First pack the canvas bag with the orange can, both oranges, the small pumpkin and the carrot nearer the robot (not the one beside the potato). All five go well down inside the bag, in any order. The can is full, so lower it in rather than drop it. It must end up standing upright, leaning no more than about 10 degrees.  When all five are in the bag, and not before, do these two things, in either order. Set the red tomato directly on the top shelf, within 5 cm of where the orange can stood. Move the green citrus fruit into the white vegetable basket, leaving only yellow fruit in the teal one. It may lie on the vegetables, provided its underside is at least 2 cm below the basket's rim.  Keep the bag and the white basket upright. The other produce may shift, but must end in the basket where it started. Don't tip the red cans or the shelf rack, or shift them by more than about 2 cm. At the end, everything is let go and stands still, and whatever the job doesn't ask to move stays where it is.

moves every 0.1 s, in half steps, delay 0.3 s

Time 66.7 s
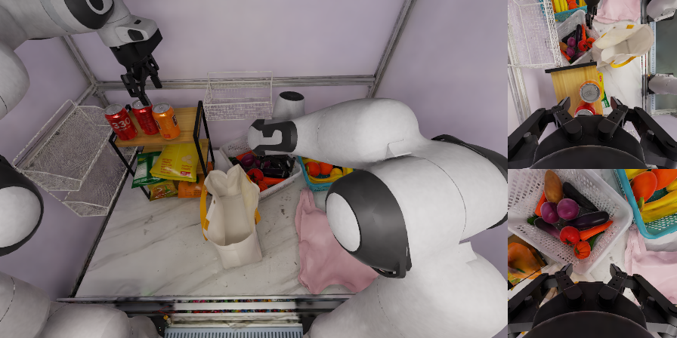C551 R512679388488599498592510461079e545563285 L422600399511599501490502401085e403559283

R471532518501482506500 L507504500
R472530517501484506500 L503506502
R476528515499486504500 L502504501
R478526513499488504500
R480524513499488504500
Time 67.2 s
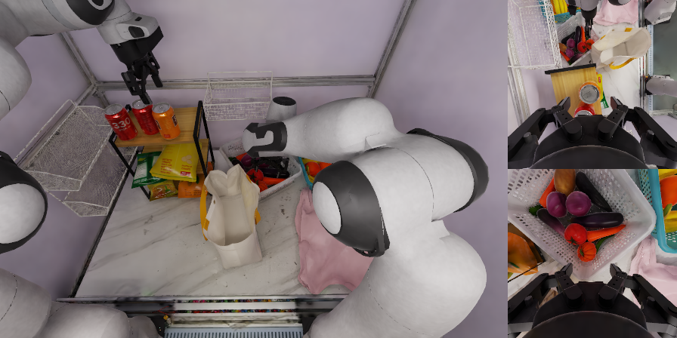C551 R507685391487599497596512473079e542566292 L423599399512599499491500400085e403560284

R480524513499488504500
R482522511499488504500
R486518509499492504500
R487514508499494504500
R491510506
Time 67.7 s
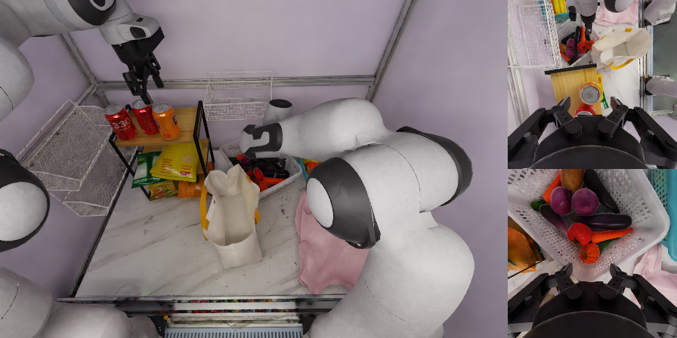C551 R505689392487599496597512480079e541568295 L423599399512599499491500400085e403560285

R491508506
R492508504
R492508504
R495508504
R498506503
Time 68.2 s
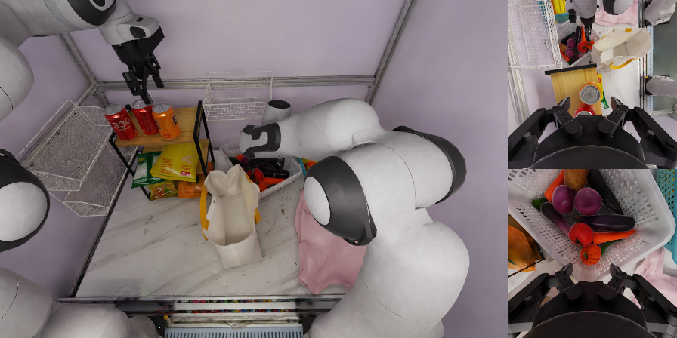C551 R504690393486599496598513483079e541569296 L423599400512599499491500400085e403560285

R500504503
hold
hold
hold
hold
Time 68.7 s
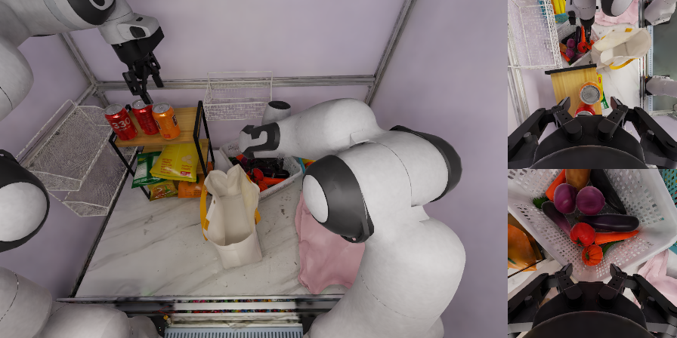C551 R503691393485599495598514483079e540570297 L423599399512599499491500400085e403560284

hold
R499528502490500503500 L502530501
R499558504482498507500 L504556501
R500570507480498507500 L505566504
R498582509477498508500 L505568506
R494580508478498506500 L504562508
R491568506481498506500 L502550507506502499500
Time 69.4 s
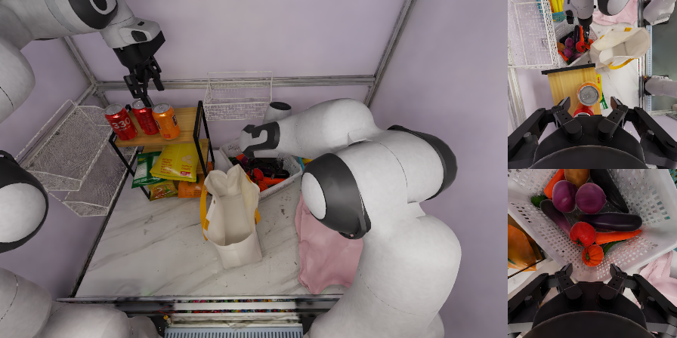C551 R503694394483598492597516483079e540571300 L423603399512599497491498400085e403560284

R488556503488498503500 L502542507506502499500
R488544499492498501500 L502534507508502499500
R490534497 L502530507508502499500
R492524497 L502524507508504499500
R494520498 L504514505507504498500
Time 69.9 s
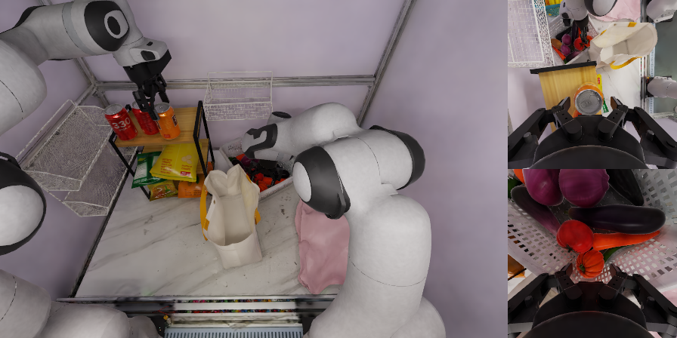C551 R503708394480596483597517482079e539579310 L424613399512599496492496400085e403559283

R496518499 L504508508507504498500
R494518501 L503502510507504498500
R494520501 L503500510507504500500
R496522499 L502500511507504500500
R497518500 L502502511507504500500
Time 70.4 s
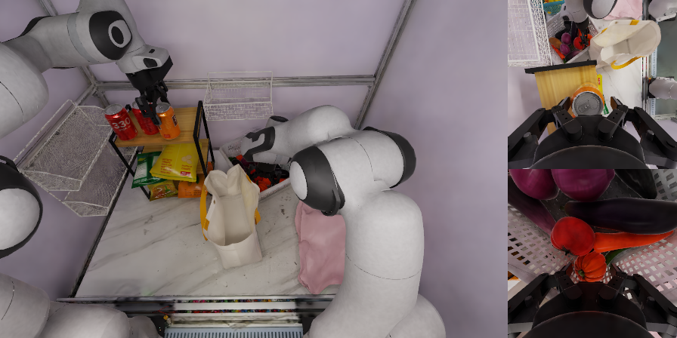C551 R501713394480596481597517482079e539582313 L424617398512599496493497400085e403559282

R497512500 L501502508506504499500
R499506502 L501502506
R499504502
hold
hold
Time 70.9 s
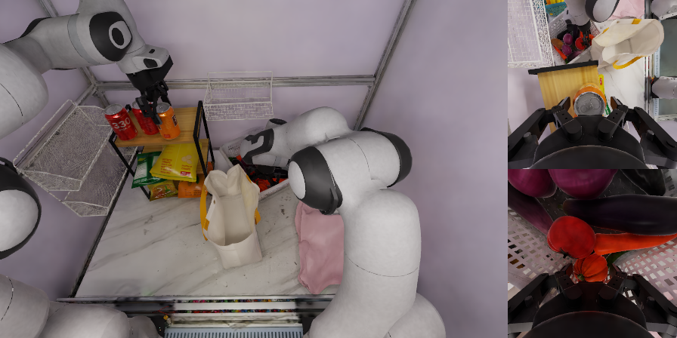C551 R501715393479596481597517482079e538583314 L424617399512599498491499400085e403559281

hold
R500502500500500500460 L500500500500500500460
R500502500500500500460 L500500500500500500460
R500500500500500500460 L500500500500500500460
R501502498500500500460 L500500500500500500460
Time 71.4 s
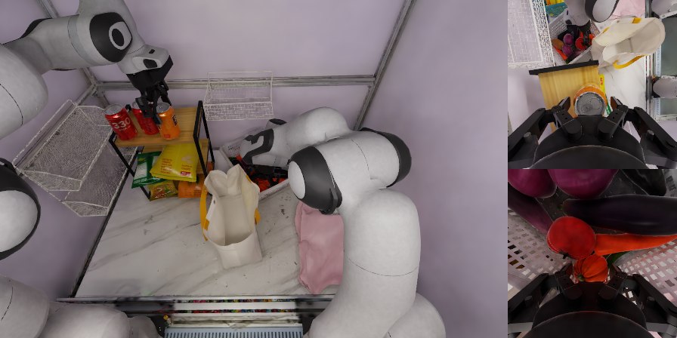C551 R501715393479596480597517482077e538583314 L424617399512599499491500400083e403559281

R501504496500498500460 L500500500500500500460
R501504496500500500460 L500500500500500500460
R501504496500500500460 L500500500500500500460
R501504496
R501504496
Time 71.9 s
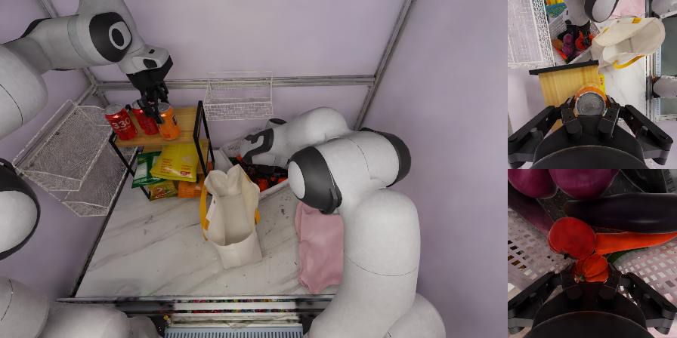C551 R500715394479596481597518482064e538583314 L424617399512599499491500400063e403559281

R501502496
R501502496
R502502497
R502502497
R502502497
R502502497
R502502497
R501502496
R502502497
R502502497
R502502497
R502502497
R502502497
R502502497
R502502497
R502502497 L500472500
R502502497 L500444500
R502502497 L509424482
R502502497 L515408464497502500490
R502502497 L527422438497504500490
R502502497 L537442421
R502502497 L543462410497504500490
R502502497 L534480425
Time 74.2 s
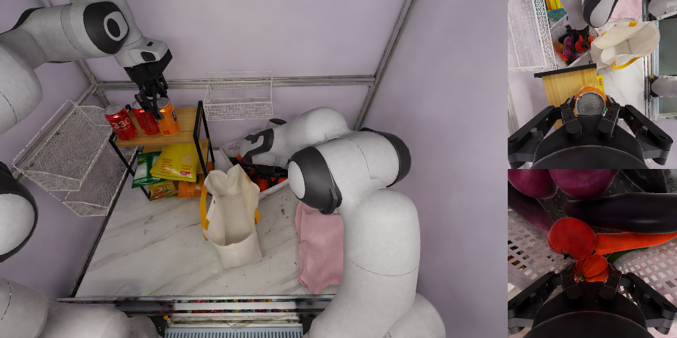C551 R500715394479596481597518482064e538583314 L426610397512599500489501401063e403558279

R502502497 L535490421
R502502497 L537496418497500500490
R502502497 L543500410497500500490
R502502497 L534496428
R502502497 L539502432501500498490
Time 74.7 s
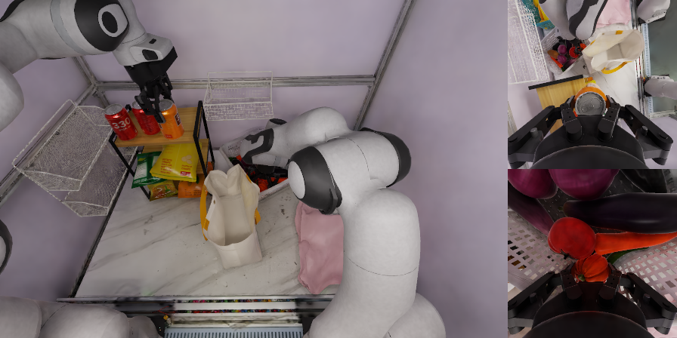C551 R500715394479596481597518482064e538583314 L433606385512599499484501401063e404556269

R502502497 L542508434
R502502497 L549516429502500497490
R502502497 L539510445
R502502497 L542514444503500500490
R502502497 L545518444504500498490
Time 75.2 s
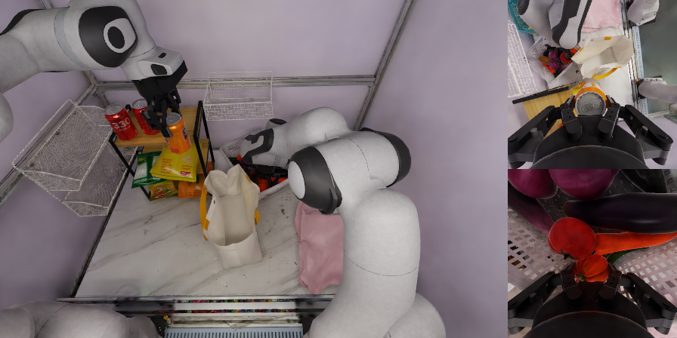C551 R500715394479596481597518482064e538583314 L441608372511599496480499402063e404555259

R502502497 L553526440502500497490
R502502497 L542518451
R502502497 L543518450502498497490
R502502497 L546520449504500498490
R502502497 L553524443
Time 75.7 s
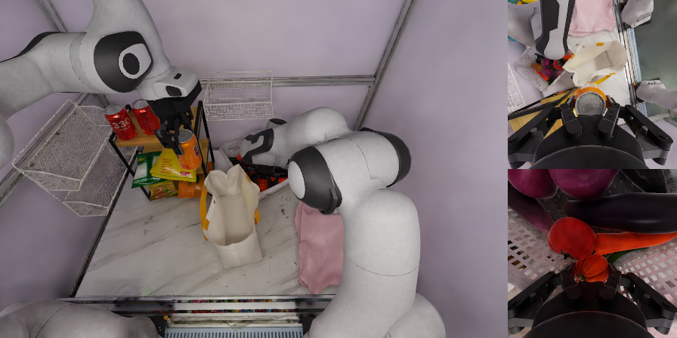C551 R500715394479596481597518482064e538583314 L449615362511599496476498403063e403555251

R502502497 L543516453504500498490
R502502497 L546516449
R502502497 L549518449502500497490
R502502497 L555522444502500497490
R502502497 L544514455
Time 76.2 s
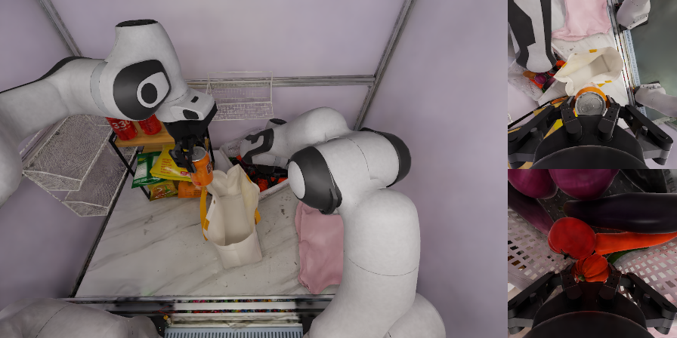C551 R500715394479596481597518482064e538583314 L458622352510599495473498404063e403556245

R506490495 L545518454502500497490
R509478494 L545524454504500495490
R515464494 L551532449504502495490
R515464494 L541520459
R515448494 L538532463
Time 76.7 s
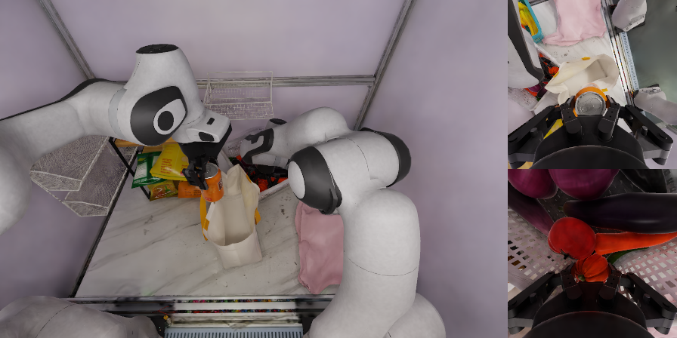C551 R500715394479596481597518482064e538583314 L466629343510599495469498405063e403556241

R514434498 L533542470
R514420498 L533556473502498497490
R512426497 L527542478
R516424495500502497490 L521548486
R519424494500506497490 L518554493501496496490
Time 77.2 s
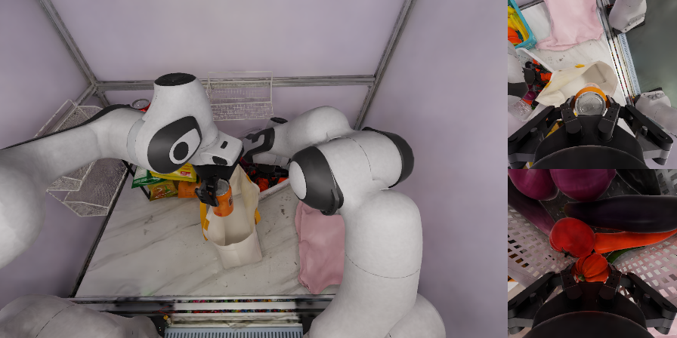C551 R501713394479596482597518482064e539582313 L472639336510599495467499406063e402557239

R522420494499508494490 L518568499501496496490
R520430493499508494490 L518552499501496496490
R524430491500514493490 L520558500
R530430487502518491490 L520562503
R534428485503522490490 L520572503
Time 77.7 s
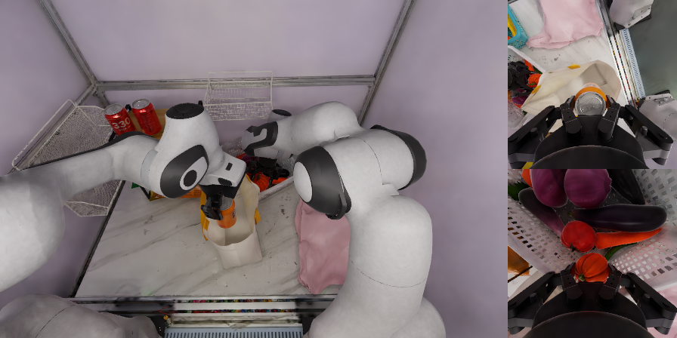C551 R502704395478596483596519481064e540578309 L473652333510599496467500406063e403557239

R530438487502516491490 L520554503
R530436487503518490490 L520558503
R531434489504520488490 L524562505
R534432488505522486490 L524574505
R531440489507516488490 L525558504
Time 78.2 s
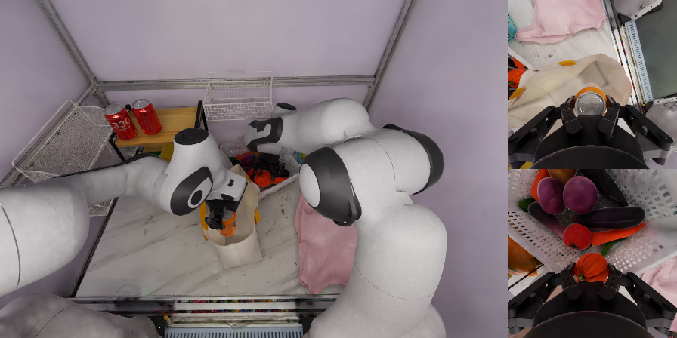C551 R505697395478597487595518473064e541574304 L472666333509599497467500405063e405556244

R531438489507518488490 L523562502
R533436490507520488490 L525566504
R536432489508522486490 L525576506
R540420490509526484490 L524584505
R543414490512530484490 L524584505
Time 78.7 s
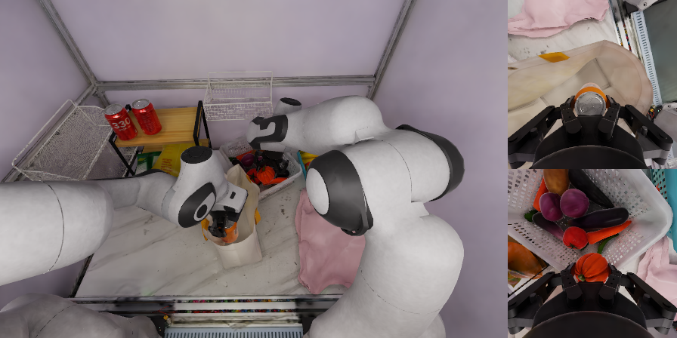C551 R508690395479597491592516463064e543570299 L472680333510599497468500405063e408555253

R536426489510524487490 L522560507
R537426488510524487490 L522546511
R537432488508524486490 L522532514
R537434488508524486490 L521524516
R528446489507518488490 L519516514
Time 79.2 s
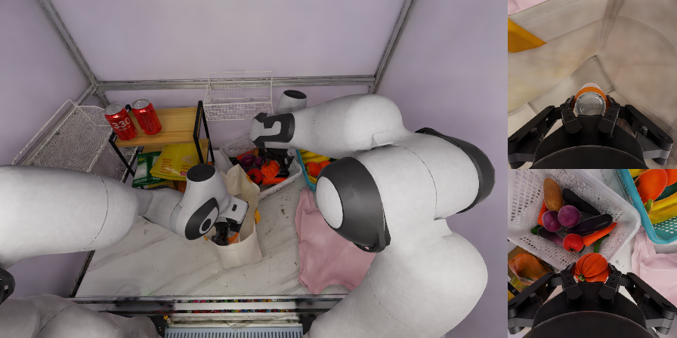C551 R513681395483599498586514451064e544566292 L473695332511599496468500405063e412556264

R526450489506516489490 L518510513
R524454491506514489490 L518504513
R526456492506514489490 L518502513
R526456492506514489490 L516500515
R524456491504512491490 L516500515
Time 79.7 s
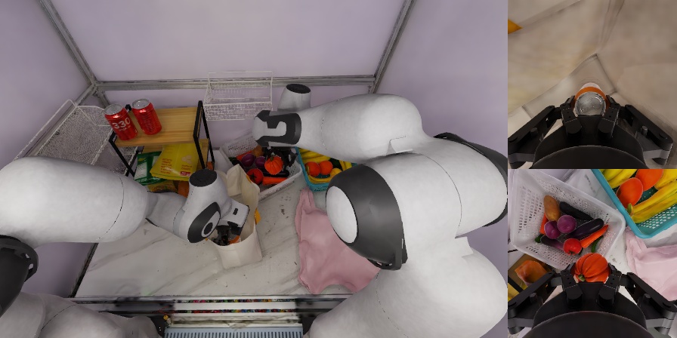C551 R516674394486599502581512443064e546563286 L473699332511599496468500405063e414557270

R524456491506512492490 L516502515
R524456491504512491490 L515502514
R522462491504510491490 L516502512
R519466492504508491490 L516502512
R517472490503506492490 L516502512
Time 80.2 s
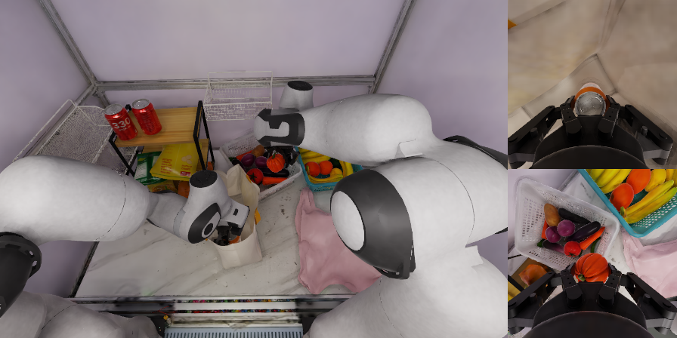C551 R518671394488599504578512439064e546562283 L473700332511599496467500405063e414557271

R514474491503506492490 L516502512
R516476492503504492490 L516502512
R515474494503504492490 L514502511
R512476494502504494490 L513502510
R508482493 L510502507
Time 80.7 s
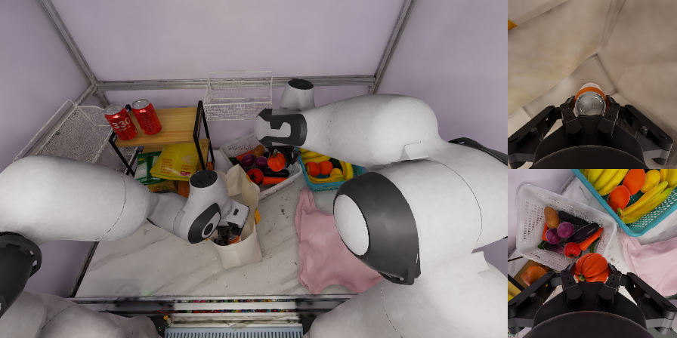C551 R519669394489599505577512437064e547562282 L474700332511599497467500406063e414557271

R505492494 L505500504
R502500494
R501504496
R500504500
L497498498
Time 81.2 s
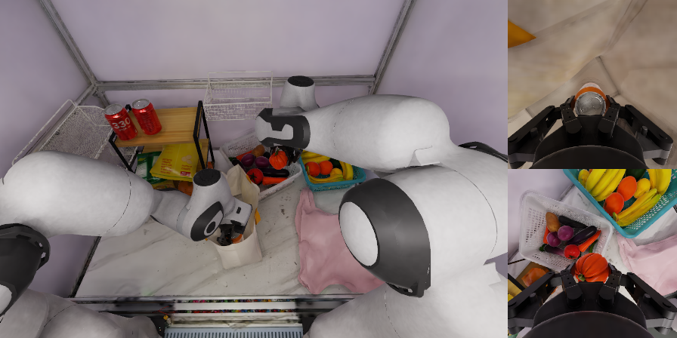C551 R520666393492599508576511436064e548561279 L476701334512599496468500405063e415558273

R499502504 L498498496
R499502504 L498498496
R499502504 L498498496
R499502504 L498498496
R499502504 L498498496
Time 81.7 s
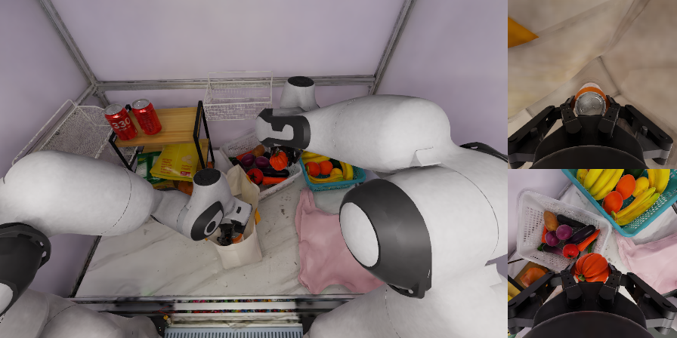C551 R520666392492599507576510436064e548561279 L476701334512599496468500405063e415558273

R499502504 L498498496
R499502504 L498498496500500500514
R499502504 L497498498500500500514
R498500506 L497498498500500500514
R498500506 L497498498500500500508
R498498506 L497500498
R499498504 L497500498
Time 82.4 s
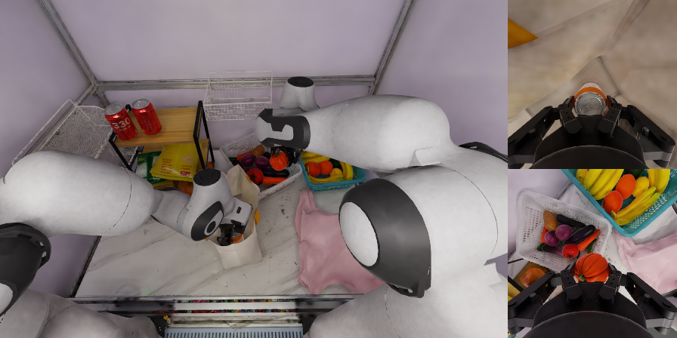C551 R520666392492599506576510435064e548561279 L476701334512599496468500405073e415558273

L497500498
hold
hold
hold
hold
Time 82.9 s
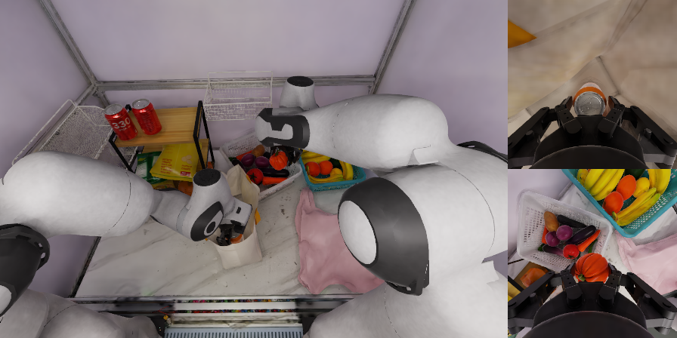C551 R520666393492599507576510436064e548561280 L475700333512599497468501405076e415558272

L500470500
L500440500
L500412500
L502420501
L503412500
L501412498
L502404497
L503424500
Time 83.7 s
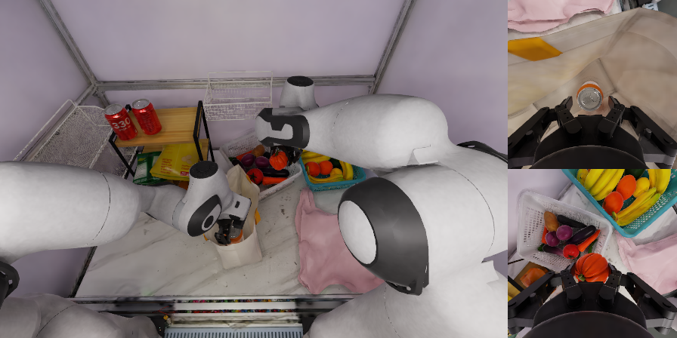C551 R520666393492599507576510436064e547561280 L475691334511599497469501405076e412556264

L504420501
L503416500
L503406500
L503424502
L500420503
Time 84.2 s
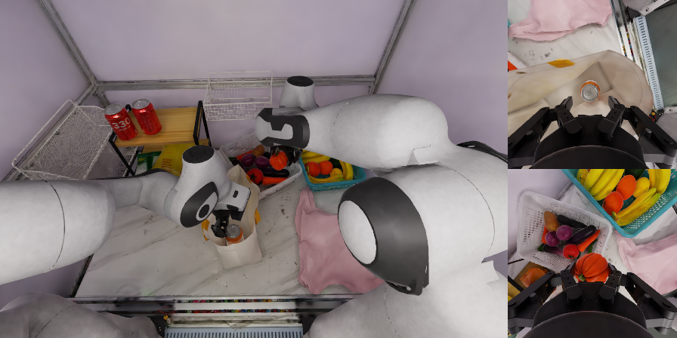C551 R520666393492599507576510436064e547561280 L475676333511599498469501405076e408555251

L497418500
L493408500
L494428501
R492466491500516503490 L460424503498498503500
R484432485500532503490 L428422503496494505500
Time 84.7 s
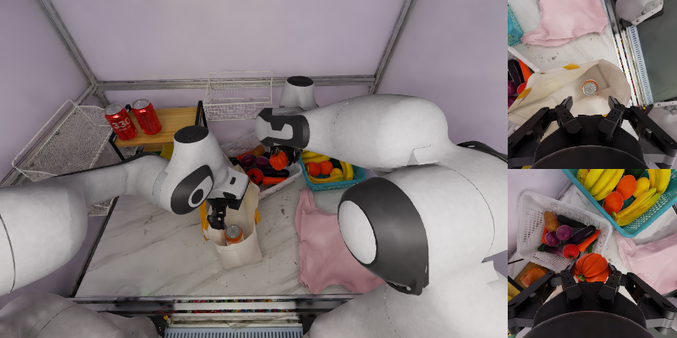C551 R520666393492599507576510436064e548561279 L475661333512599498469501405076e404556242

R474418478501542506490 L404438505498490506500
R466416472502544504490 L390454507501488508500
R463426467502542504490 L384472508503488510500
R472452471500532503490 L409490504501492508500
R469464469502530501490 L409496501501494508500
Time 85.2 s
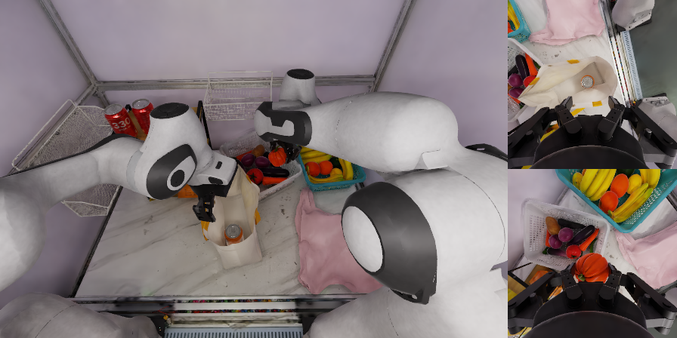C551 R519660392492599507567511427064e548560277 L467648333512599496474500404076e400558234

R466472469502534501490 L406498502500494510500
R458474463502538501490 L393496502502492511500
R465480466500530500490 L412496504503494510500
R462486461500530500490 L408494503503492510500
R458490456502532501490 L403494502503492510500
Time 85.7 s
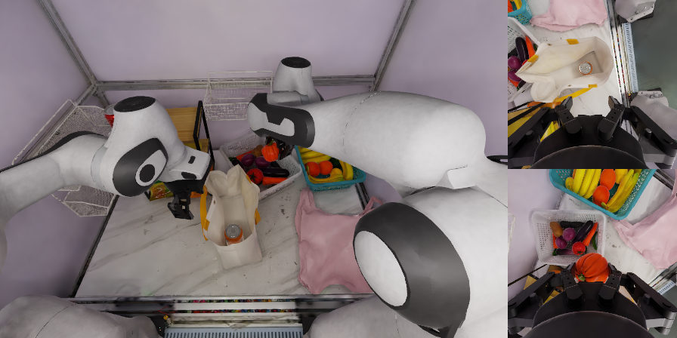C551 R512650389490599509551513415064e549559271 L451645333510599497481499402076e397561226

R451494453502538501490 L392494501502490511500
R461498455503530500490 L409496501501492508500
R458498456503530500490 L407494500501492508500
R454500455503534500490 L403494499500492510500
R446502452504538501490 L392492501500490510500
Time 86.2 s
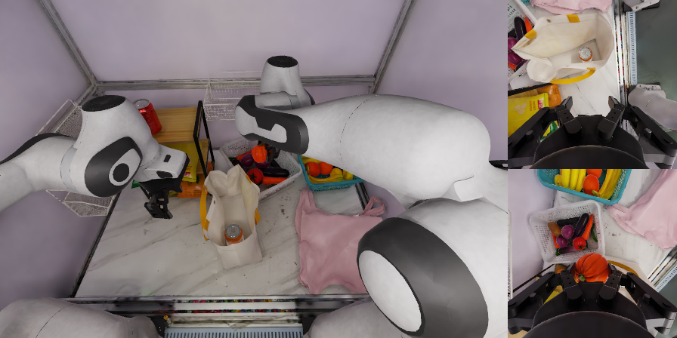C551 R503648384490599510534513407064e548559268 L437643333507600499488500401076e397564220

R457502460504530501490 L412494501500494510500
R456502459507530500490 L407494500500492510500
R455502461507534500490 L403494499500492510500
R447502457506538502490 L391492498500490510500
R458502466506530502490 L410494500500492510500
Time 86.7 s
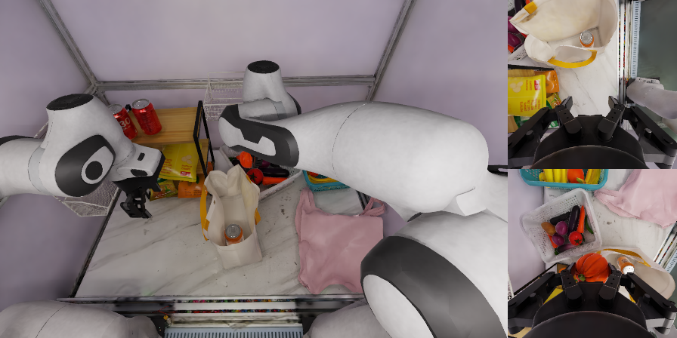C551 R493647378491599510517511402064e547558265 L422642333505600500495500400076e398566215

R449504461506534502490 L437496497500496507500
R444504458508540503490 L464498498500500507500
R447506460509538502490 L477500498498502506500
R441514455509542502490 L480500497498502506500
R439524454508550503490 L478500499498502506500
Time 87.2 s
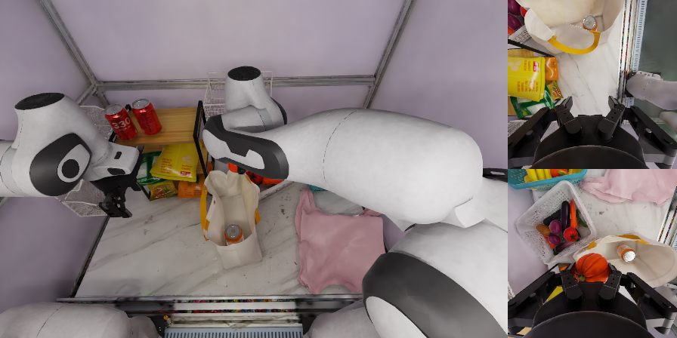C551 R483647372492599511499511401064e546558263 L410641333503600501500501400076e399568213

R446548459508542503490 L480500500498502506500
R454570465506530502490 L483500500498502506500
R464584475506520502490 L487500500
R478596486504514501490 L493500502
R486604495504510501490 L499498502
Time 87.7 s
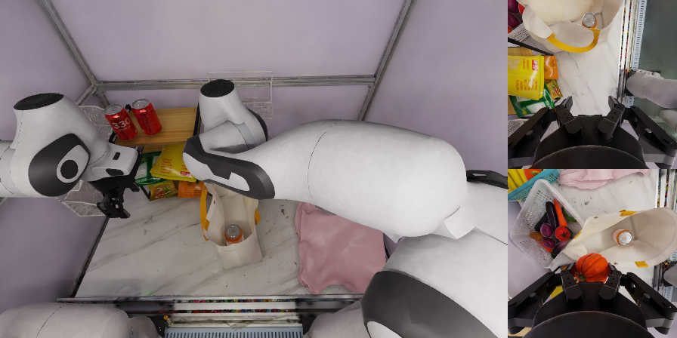C551 R472650364494599514475512404064e544558263 L408641333502600500500500400076e399568213

R494608498504508501490
R496584499506506502490
R496584499506504502490
R496584499506504502490
R495594496506504502490
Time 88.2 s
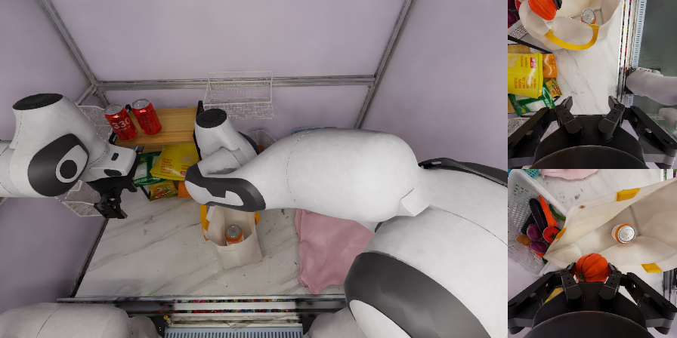C551 R468667362495599514469512406064e541559268 L407641332500600500499500400076e400568213

R496580495503504502490
R496584495
R497588498505504504490
R497596500505504504490
R498580499505504504490
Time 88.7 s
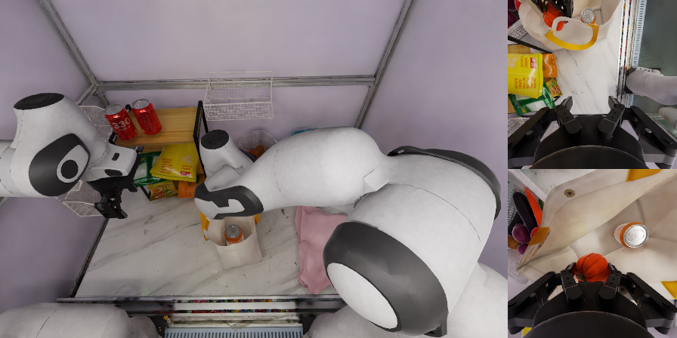C551 R468682362495599515469512406064e538561276 L407641333500600500499500400076e400568213

R498578499
R496570499502504504490
R497564498505504504490
R494558495505504504490
R492540494504504505490
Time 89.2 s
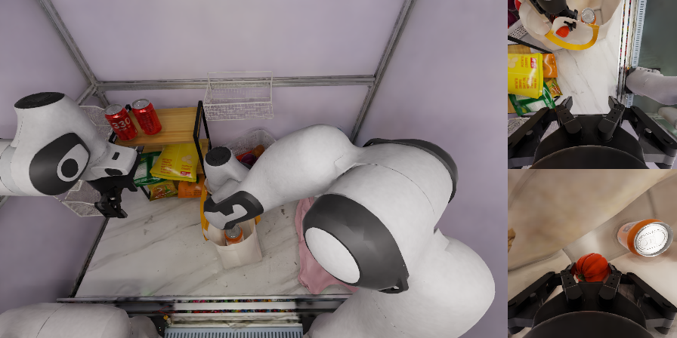C551 R468696362496599515469513406064e535565285 L407641333500600500499500400076e400567213

R490532493
R491526496
R492524497
R492524497
R492524497
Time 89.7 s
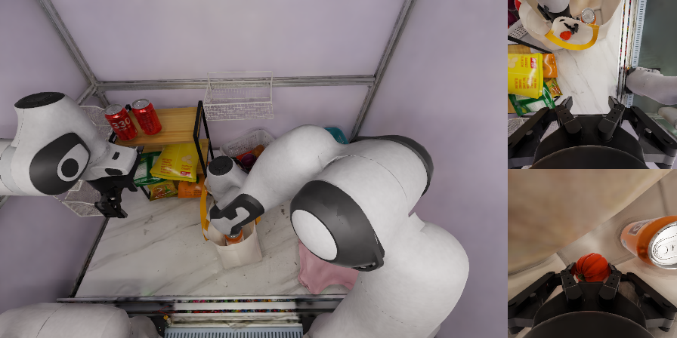C551 R469705362496599515468513406064e532568291 L407641333500600500499500400076e400567213

R491524496
R490524497
R490518497
R490512497
R488506499
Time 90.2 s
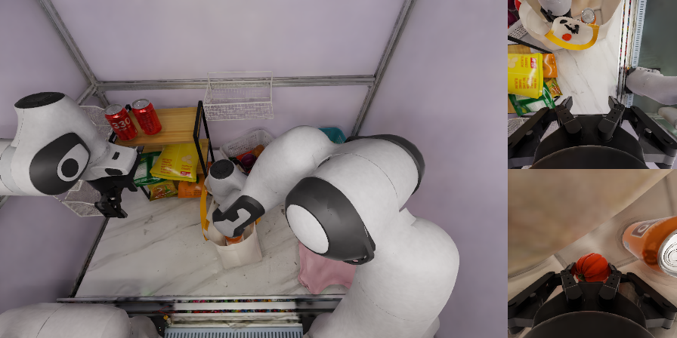C551 R469709362496599515468513406064e531570293 L407641333500600500499500400076e400567213

R488502499503502502515
R488502499503502502515
R488502499503502502515
R490502500502502504509
R494504501
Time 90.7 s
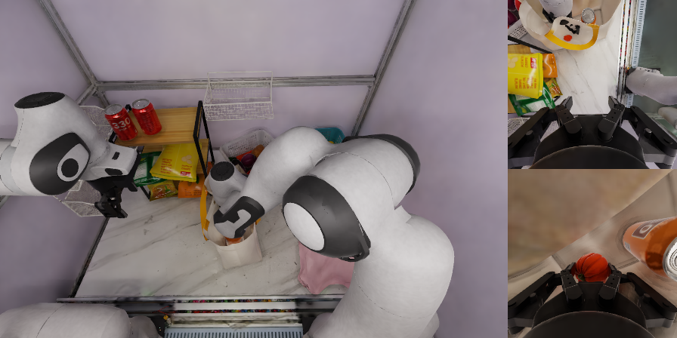C551 R469710362496599515468513406066e531570294 L407641333500600500499500400076e400567213

R500504500
hold
hold
hold
hold
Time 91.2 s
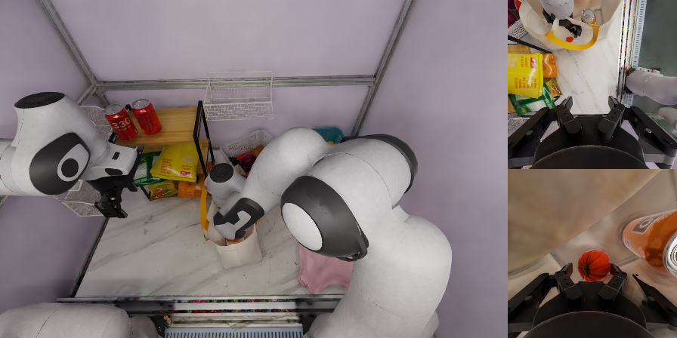C551 R468711362494599516467514406078e530570294 L407641333500600500499500400076e400567213

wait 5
R501450498
R501402498
R502356497
R505324494
R507312488
R508314483
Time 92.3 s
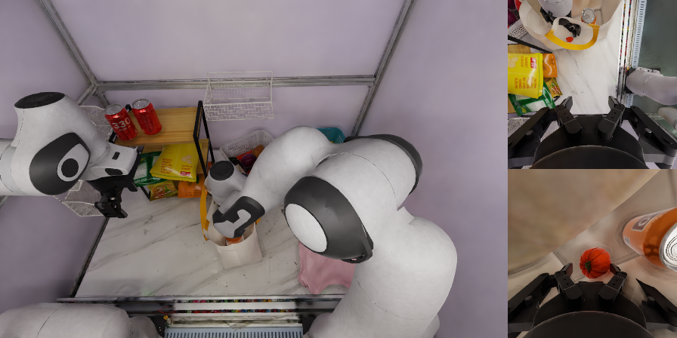C551 R467706363493598517467514407078e532569292 L407641333500600500499500400076e400567213

R507320480
R507328480
R523344500494494498471
R540360520491492498471
R555410539491488498474
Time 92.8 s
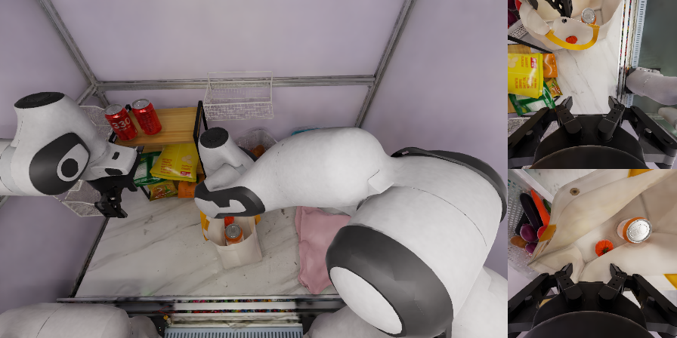C551 R468674364494598519466516407078e539561273 L407641333500600500499500400076e400567213

R561452551488486499484
R562488554487484500494
R541504539487486500500
R534510541486486502500
R532512544486486502500
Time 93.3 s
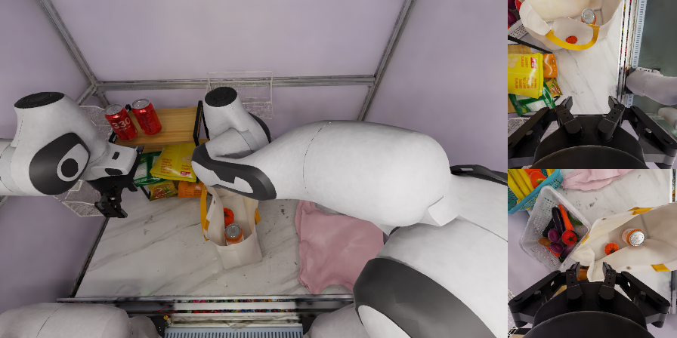C551 R478653372497598520469518406049e544559265 L407641333500600500499500400076e400567213

R539512552486486502500
R529510542486488502500
R529518544487486500500
R529526544487486500500
R534534551487484500500
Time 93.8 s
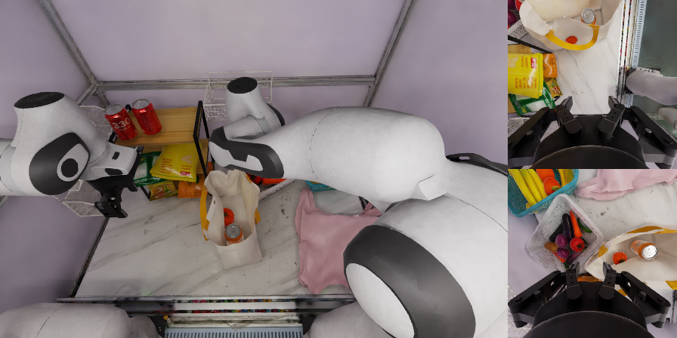C551 R489655382498599517475516404049e544559271 L407641333500600500499500400076e400567213

R526528542489486502500
R526540542489486502500
R521552541490484500500
R521564541490482500500
R512554537492484501500
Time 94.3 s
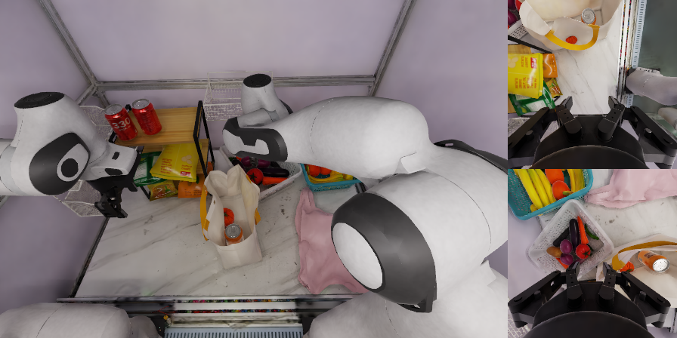C551 R498661391499599513480513403049e544561279 L407641333500600500499500400076e400567213

R511562536494486501500
R507570533494486501500
R509578532496484499500
R505568526496486499500
R504562525496486499500
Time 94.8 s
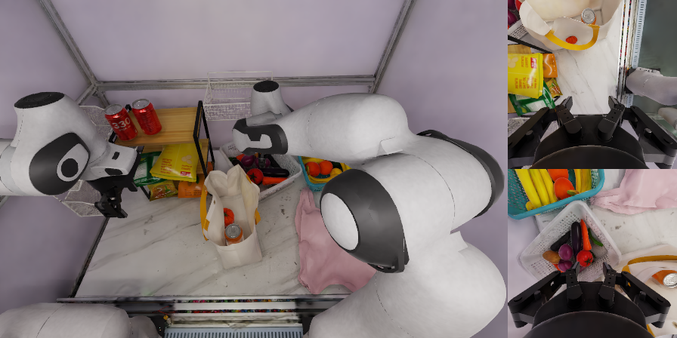C551 R504672397499600509486509401049e543564288 L407641333500600500499500400076e400567213

R500552523496488499500
R499544522497488500500
R497538520497490500500
R498532519497490500500
R498526516497490500500
